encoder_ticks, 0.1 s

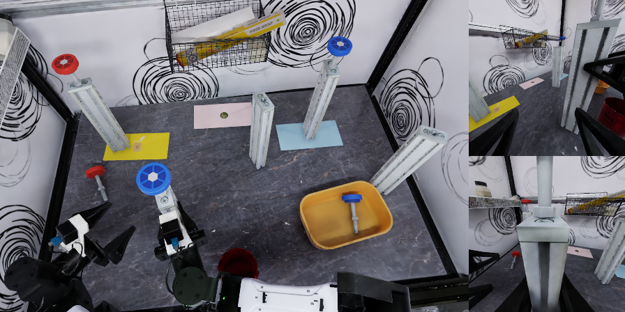R joints 80 107 65 44 59 -1, 225 145 272, 93 36 3, 36 -93 -1, 30. L joints 40 38 8 32 82 -1, 223 276 226, 75 -67 1, -67 -75 0, 86. Camera 15 4 865, 50 1 -87, -1 -100 -1
2963,3266,2784,2553,2720,2032,30,2503,2482,2137,2408,2984,2033,86

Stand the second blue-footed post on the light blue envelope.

2932,3196,2727,2519,2702,2044,11,2450,2476,2216,2142,2850,2216,80
